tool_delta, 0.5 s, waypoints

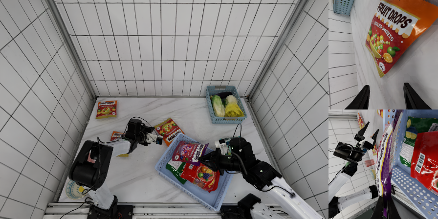R 163 700 305, -78 53 34, 44 84 -31, 7. L -70 824 524, 51 60 61, -15 77 -62, 46. Camera 890, 0 76 65, 100 0 0

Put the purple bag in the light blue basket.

R507540534516504492493 L509498516508531531501
